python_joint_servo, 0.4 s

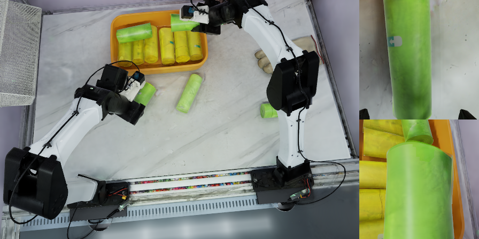R joints 16 129 119 -43 -29 -69, 523 -62 159, 35 62 -70, 92 -7 40, 40. L joints -22 83 52 -42 6 14, 270 173 77, 22 -21 -95, -61 -79 3, 77. Camera -45 31 909, 30 -2 -95, -9 -100 -1
right.servo_j([0.287, 2.259, 2.075, -0.754, -0.510, -1.196])
right.gripper.move(0.040)
left.servo_j([-0.380, 1.451, 0.910, -0.737, 0.109, 0.248])
left.gripper.move(0.077)

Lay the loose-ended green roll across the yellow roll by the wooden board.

right.servo_j([0.280, 2.337, 2.165, -0.796, -0.592, -1.261])
right.gripper.move(0.000)
left.servo_j([-0.386, 1.397, 0.900, -0.653, 0.105, 0.218])
left.gripper.move(0.078)
